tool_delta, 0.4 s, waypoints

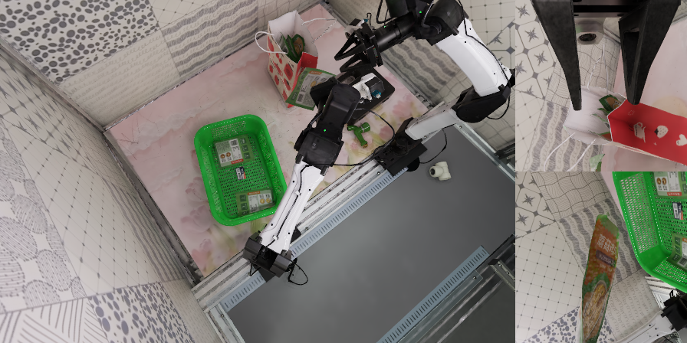R 231 635 512, -83 48 -27, 53 82 -19, 39. L 193 614 433, 21 32 93, 53 76 -38, 2. Camera 1033, 1 95 31, 100 -1 0

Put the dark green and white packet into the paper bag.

R505491516491506503501 L504514505497500515498
